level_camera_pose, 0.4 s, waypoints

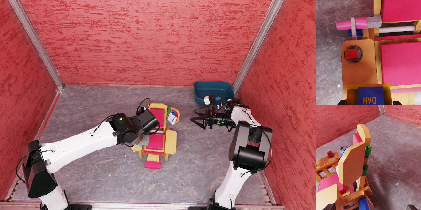R 192 699 508, -94 20 29, 34 34 88, 65. L -63 695 389, 7 88 47, 99 0 -15, 41. Camera 872, 2 78 63, 100 -2 0
R548675377406520529534534588065 L484674347507588547599500485041

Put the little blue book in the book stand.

R548675377406520529534533588066 L480663343508588547599499485042
